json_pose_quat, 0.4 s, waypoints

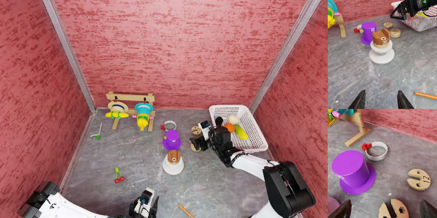R 426 -122 133, 72 49 -48, 56 -83 -2, 80. L 103 109 172, 85 -39 -35, -42 -91 -1, 36. Camera -97 72 888, 69 0 -72, 1 -100 2
{"right": {"position": [0.426, -0.122, 0.133], "rotation": [0.156, -0.825, -0.245, -0.485], "gripper": 0.080}, "left": {"position": [0.103, 0.109, 0.172], "rotation": [0.120, 0.800, -0.181, 0.559], "gripper": 0.036}}

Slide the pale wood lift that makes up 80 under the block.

{"right": {"position": [0.431, -0.138, 0.063], "rotation": [0.154, -0.809, -0.239, -0.514], "gripper": 0.081}, "left": {"position": [0.103, 0.109, 0.171]}}
